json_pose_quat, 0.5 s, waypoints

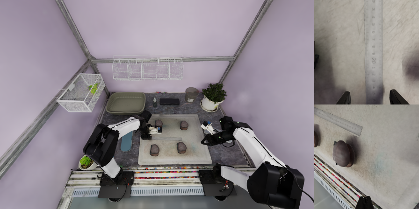R 177 -245 116, 4 55 -83, 26 -81 -52, 0. L 261 107 37, -2 -32 -95, -100 5 1, 48. Camera -52 57 795, 63 0 -77, -1 -100 -1
{"right": {"position": [0.177, -0.245, 0.116], "rotation": [0.283, -0.950, -0.119, -0.056], "gripper": 0.000}, "left": {"position": [0.261, 0.107, 0.037], "rotation": [0.122, 0.682, -0.713, 0.111], "gripper": 0.048}}

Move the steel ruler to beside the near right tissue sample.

{"left": {"position": [0.256, 0.113, 0.016], "rotation": [0.116, 0.687, -0.711, 0.093]}}
